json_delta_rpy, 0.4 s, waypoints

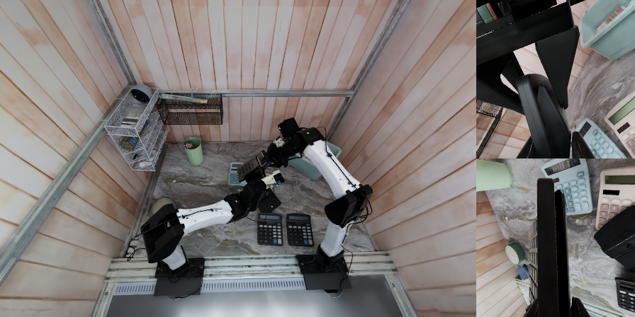R 361 -70 270, 16 56 -81, -27 -76 -58, 22. L 325 -47 260, 93 -33 -17, -33 -49 -81, 27. Camera -120 66 893, 63 -2 -78, -3 -100 0

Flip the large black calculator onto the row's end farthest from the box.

{"right": {"position": {"x": -1.0, "y": 1.2, "z": 3.8}, "rotation": {"roll": 0.5, "pitch": -0.3, "yaw": 0.4}, "grip": 0.00}, "left": {"rotation": {"roll": -0.2, "pitch": 0.1, "yaw": -0.3}, "grip": 0.00}}
